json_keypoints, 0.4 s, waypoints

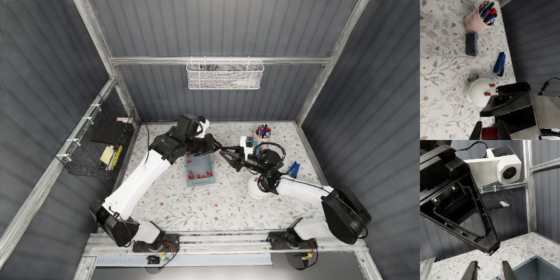R 275 4 314, 32 92 22, 94 -30 -15, 22. L 283 29 336, 37 -72 -59, -22 -68 70, 18. Camera -139 62 887, 64 0 -77, -2 -100 -1
{"right": {"points": [236.7, -106.4, 287.9, 255.3, 10.4, 317.3, 295.4, -2.2, 311.1]}, "left": {"points": [238.5, 115.5, 406.2, 278.8, 16.2, 349.0, 287.2, 41.8, 322.8]}}

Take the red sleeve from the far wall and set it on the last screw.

{"right": {"points": [238.7, -105.0, 294.7, 257.1, 11.8, 324.7, 297.7, -1.1, 319.1]}, "left": {"points": [238.3, 115.6, 405.9, 279.1, 17.8, 347.1, 286.5, 40.5, 323.9]}}
